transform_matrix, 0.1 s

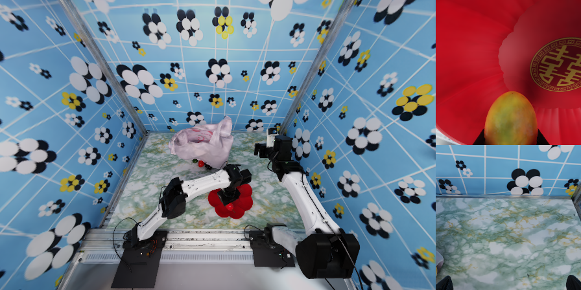R 396 -304 254, 86 1 -50, 1 -100 0, 92. L 156 -103 65, -23 3 -97, 47 -87 -14, 37. Camera -47 -53 799, 64 0 -77, 0 -100 0
right matrix: 0.503 0.009 0.864 0.396 0.005 -1.000 0.008 -0.304 0.865 0.001 -0.503 0.254; gripper: 0.092
left matrix: 0.849 0.473 -0.235 0.156 0.493 -0.869 0.032 -0.103 -0.189 -0.143 -0.971 0.065; gripper: 0.037

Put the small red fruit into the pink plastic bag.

right matrix: 0.502 0.009 0.865 0.396 0.005 -1.000 0.007 -0.304 0.865 0.001 -0.502 0.254
left matrix: 0.877 0.467 -0.111 0.180 0.457 -0.883 -0.108 -0.090 -0.148 0.044 -0.988 0.158; gripper: 0.000
